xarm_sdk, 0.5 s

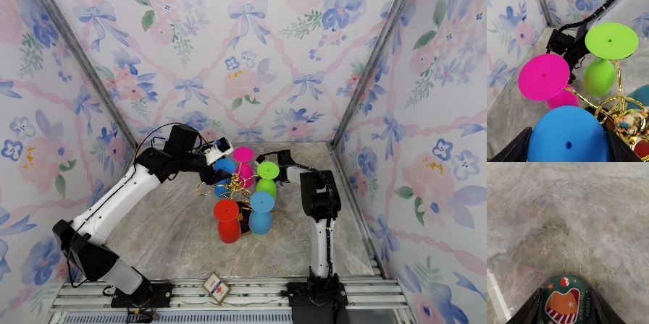R 500 -142 18, 37 59 -72, 80 -59 -8, 48. L 337 9 319, 34 -72 -60, -93 -33 -14, 74. Camera -107 -59 879, 64 1 -77, -1 -100 -1
right.set_servo_cartesian([499.8, -141.9, 18.4, -173.4, -43.9, 48.8])
right.set_gripper_position(439)
left.set_servo_cartesian([337.2, 9.2, 319.3, -166.8, -51.8, -81.2])
left.set_gripper_position(682)

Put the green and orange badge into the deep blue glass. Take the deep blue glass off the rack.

right.set_servo_cartesian([510.9, -142.7, 55.2, -178.5, -48.9, 53.2])
right.set_gripper_position(329)
left.set_servo_cartesian([333.9, 13.8, 329.7, -163.2, -51.7, -83.2])
left.set_gripper_position(561)
